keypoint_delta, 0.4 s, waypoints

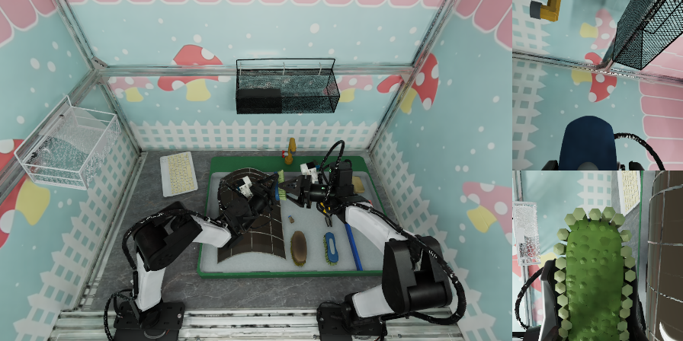R 101 651 460, -93 24 28, 25 97 0, 44. L 79 654 495, 63 -18 76, -26 -97 -1, 43. Camera 878, 1 77 64, 100 -2 0

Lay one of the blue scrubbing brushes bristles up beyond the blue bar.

R500500499502507501498492500 L500500500494480500505522500
